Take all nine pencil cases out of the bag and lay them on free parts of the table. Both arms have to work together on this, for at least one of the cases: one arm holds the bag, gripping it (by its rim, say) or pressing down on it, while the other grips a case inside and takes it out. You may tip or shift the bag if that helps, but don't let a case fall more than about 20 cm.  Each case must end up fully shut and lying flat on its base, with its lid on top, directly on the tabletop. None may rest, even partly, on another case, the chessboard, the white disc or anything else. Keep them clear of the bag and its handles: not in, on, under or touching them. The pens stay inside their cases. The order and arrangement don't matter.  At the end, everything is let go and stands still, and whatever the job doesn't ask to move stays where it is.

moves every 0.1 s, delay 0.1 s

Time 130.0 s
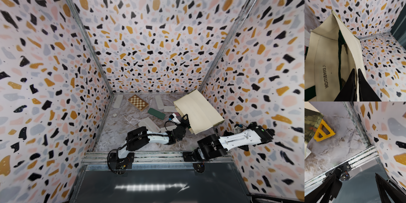C550 R634669297510598516587499451091 L567651345547491588511402484005

L507464509493499513495
L504463509493499513495
L499466509494500514495
L495471508494500516495
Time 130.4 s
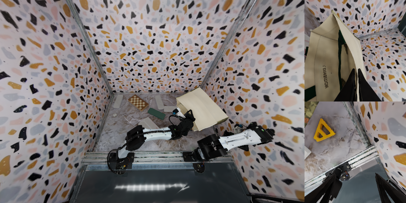C550 R634669297510598516587499451091 L571640348548501588521403489005

L486477508494502520495
L478479508494503523495
L460485506495506527495
L442483504496508528495
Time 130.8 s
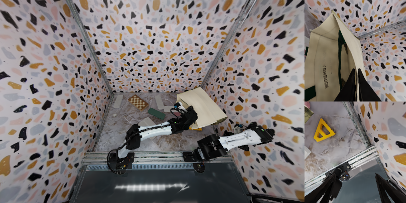C550 R634669297510598516587499451091 L570635352550515585537407494005

L427478500498510528495
L422475498500512527495
L423479496500513527495
L427487495500515529495
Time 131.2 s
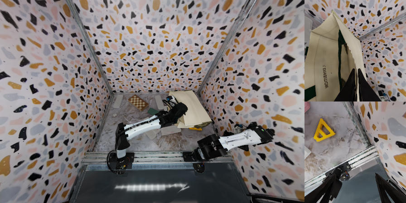C550 R634669297510598516587499451091 L551631355552532579559419494005

L428496495500515531495
L428501495499516533495
L424503497500515534495
L422503498501514534495
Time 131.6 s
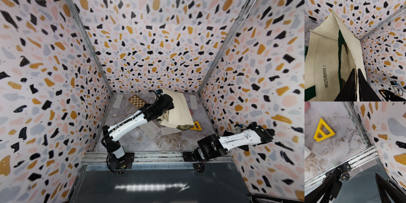C550 R634669297510598516587499451091 L529629357551547572576436488005

L419500500502513533495
L417497500504512532495
L416498502505511532495
L415502503506510533495
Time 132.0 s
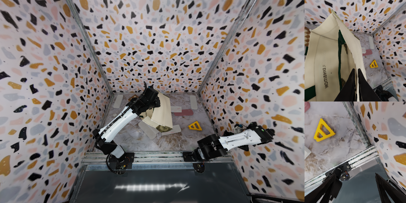C550 R634669297510598516587499451091 L505633362540563567590461482005

L415508501505508533495
L415515499504508534495
L416520493501508534495
L417520489499508534495
